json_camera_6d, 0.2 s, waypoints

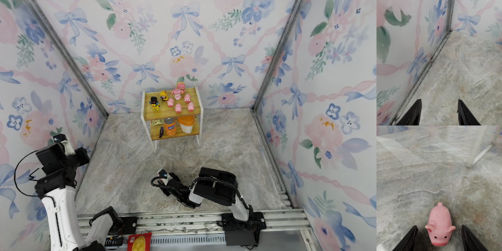R -140 297 882, -65 -20 73, 67 -60 43, 54. L -491 124 703, -34 -21 92, 90 -37 25, 48. Camera 892, -3 -62 -78
{"right": {"position": [-0.140, 0.297, 0.882], "rotation": [-0.356, -0.770, -0.529, 0.671, -0.605, 0.430], "gripper": 0.054}, "left": {"position": [-0.491, 0.124, 0.703], "rotation": [-0.288, -0.906, -0.311, 0.896, -0.369, 0.245], "gripper": 0.048}}

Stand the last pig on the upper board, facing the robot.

{"right": {"position": [-0.149, 0.292, 0.888], "rotation": [-0.344, -0.782, -0.519, 0.684, -0.588, 0.433], "gripper": 0.053}, "left": {"position": [-0.491, 0.123, 0.703], "rotation": [-0.287, -0.906, -0.312, 0.897, -0.369, 0.245], "gripper": 0.049}}
